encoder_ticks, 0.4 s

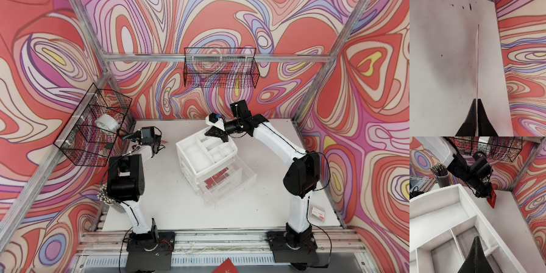R joints 29 116 111 -39 -50 -45, 390 58 269, 4 90 -44, 99 2 12, 0. L joints 4 107 64 0 -2 -71, 493 353 86, 73 10 -68, 68 -25 69, 2. Camera -123 75 879, 63 -1 -77, -1 -100 0
2379,3368,3307,1602,1485,1536,0,2092,3266,2776,2051,2024,1237,2

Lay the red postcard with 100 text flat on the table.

2377,3385,3293,1572,1503,1531,0,2090,3337,2780,2124,2021,1231,0
